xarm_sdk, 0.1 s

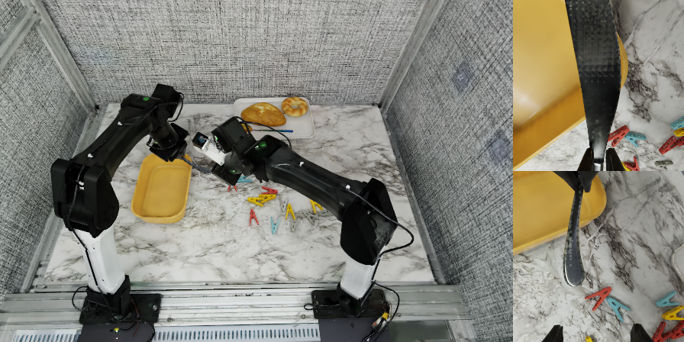R 331 36 189, 46 40 -79, 84 -49 24, 44. L 400 169 146, 17 -15 -97, 79 -57 23, 10. Camera -158 -32 886, 56 -3 -83, -2 -100 2
right.set_servo_cartesian([330.8, 35.9, 188.7, 163.1, -34.0, 69.2])
right.set_gripper_position(406)
left.set_servo_cartesian([400.2, 169.5, 146.4, 166.8, 0.9, 53.7])
left.set_gripper_position(93)

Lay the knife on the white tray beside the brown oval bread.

right.set_servo_cartesian([315.7, 56.0, 200.3, 161.8, -35.6, 65.9])
right.set_gripper_position(412)
left.set_servo_cartesian([400.1, 170.7, 159.6, 166.0, 0.4, 55.1])
left.set_gripper_position(0)
